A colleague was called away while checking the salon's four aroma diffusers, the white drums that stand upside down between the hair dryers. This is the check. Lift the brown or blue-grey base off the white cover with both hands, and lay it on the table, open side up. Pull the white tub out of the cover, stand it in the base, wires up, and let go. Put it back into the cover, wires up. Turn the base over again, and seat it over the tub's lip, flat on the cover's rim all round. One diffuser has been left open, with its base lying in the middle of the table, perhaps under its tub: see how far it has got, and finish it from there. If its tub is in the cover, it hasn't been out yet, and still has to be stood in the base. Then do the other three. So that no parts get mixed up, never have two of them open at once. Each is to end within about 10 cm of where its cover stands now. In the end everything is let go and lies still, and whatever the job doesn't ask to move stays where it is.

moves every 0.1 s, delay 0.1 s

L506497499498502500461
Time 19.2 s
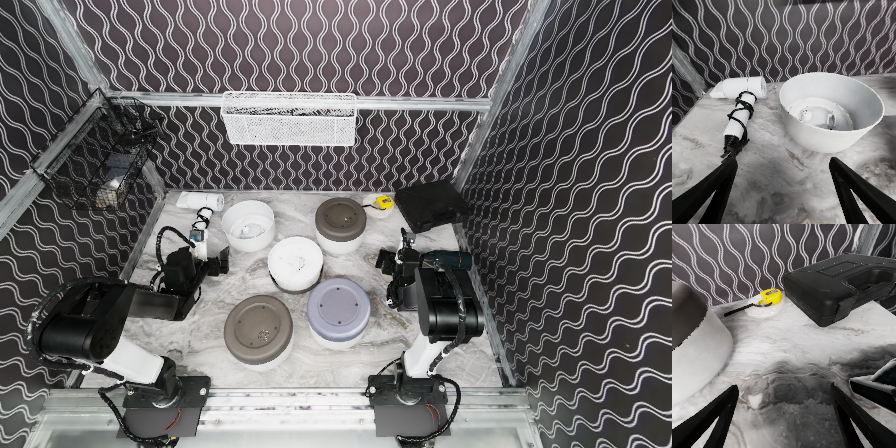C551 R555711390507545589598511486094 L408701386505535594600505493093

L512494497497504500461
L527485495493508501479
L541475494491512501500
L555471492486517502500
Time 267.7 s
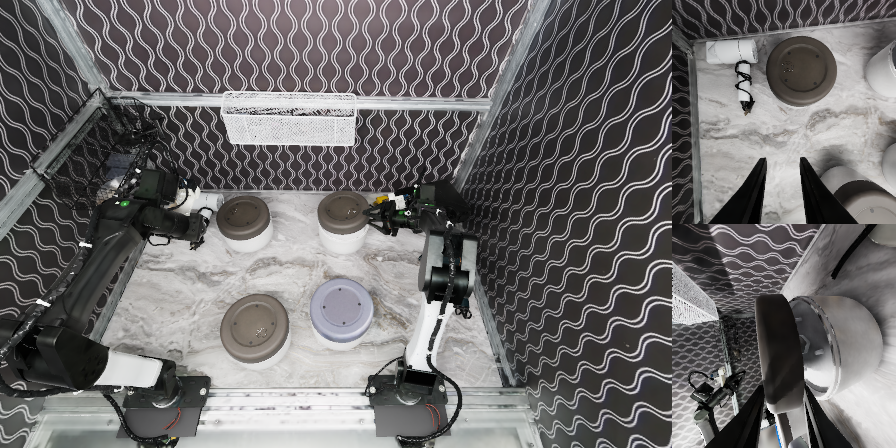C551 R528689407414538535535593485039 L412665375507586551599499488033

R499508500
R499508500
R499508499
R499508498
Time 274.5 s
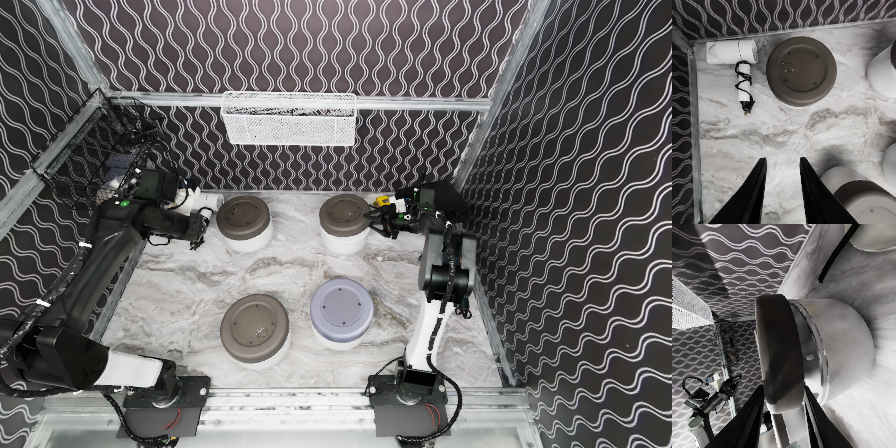C551 R529692408416540537536592483039 L412665375507586551599499488033

hold
hold
hold
hold
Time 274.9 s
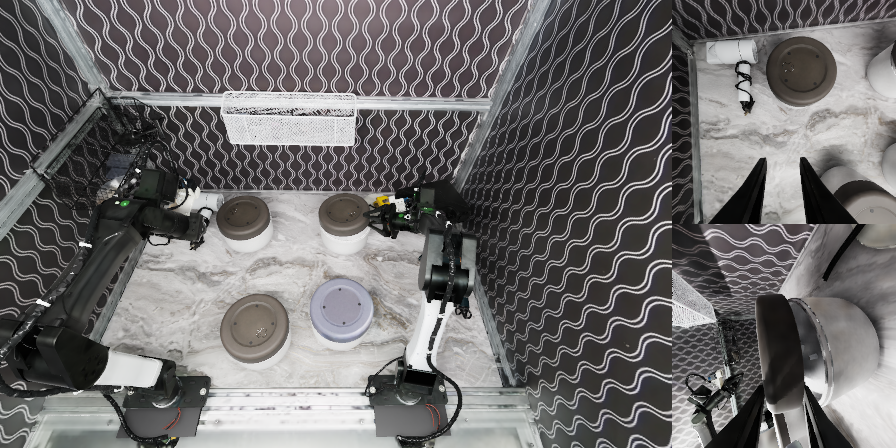C551 R529691408415538536535592484039 L412665375507586551599499488033

R500502499
R500502499
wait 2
R501502498
R501503497
R502504495499500499490
R503505494
R503505494
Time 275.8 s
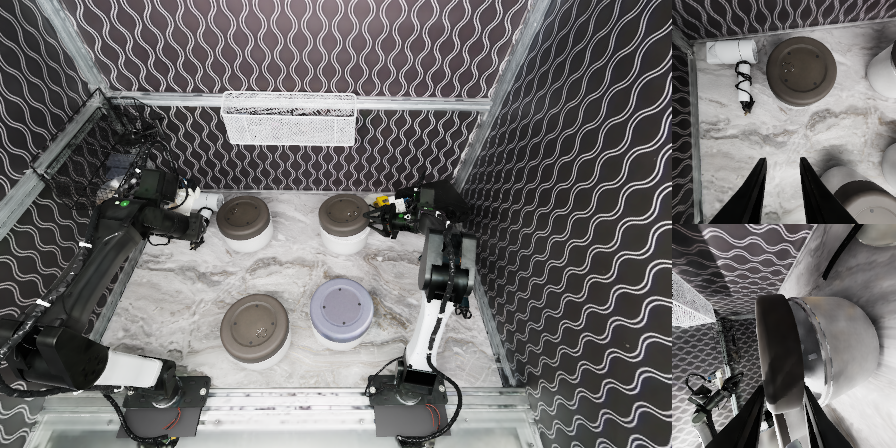C551 R528692408415538536535592484039 L412665375507586551599499488033

R502505494499499499490
R501504495
R502504496
R502503497
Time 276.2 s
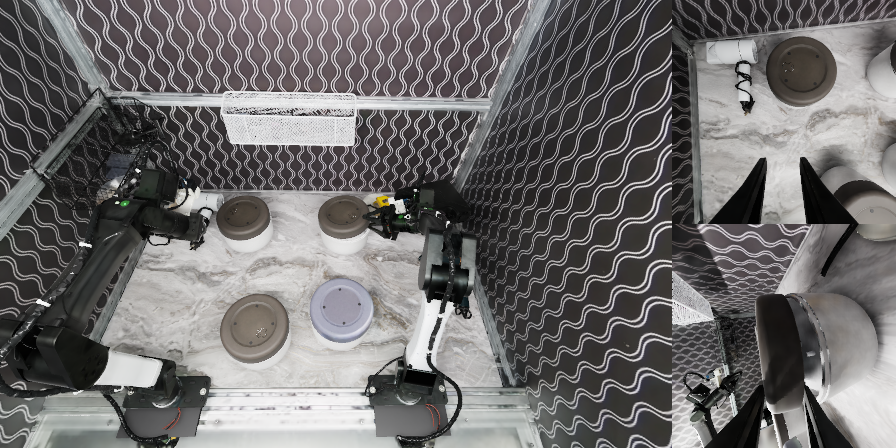C551 R528692406415539535536592484039 L412665375507586551599499488033

R502502498
R502502499
R502502499
R502502499
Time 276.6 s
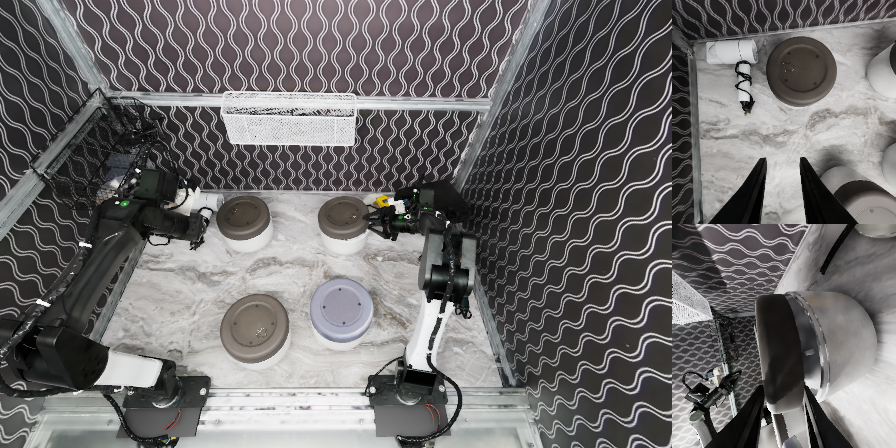C551 R528693406415539534536592484039 L412665375507586551599499488033

R502501499
R501502499
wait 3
R502501500
R504501500499501500490
R505501500
R506501501499502500490
